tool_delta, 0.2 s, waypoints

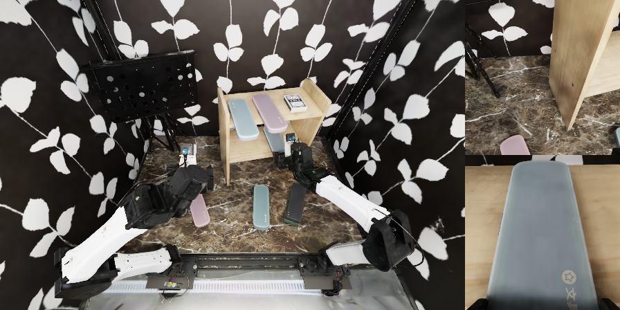R 234 650 549, -15 46 87, 99 1 16, 74. L -112 498 352, 6 44 90, 100 -1 -6, 88. Camera 887, 1 77 64, 100 -1 0

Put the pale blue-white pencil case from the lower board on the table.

R499502493497497501460 L500500500500500500501
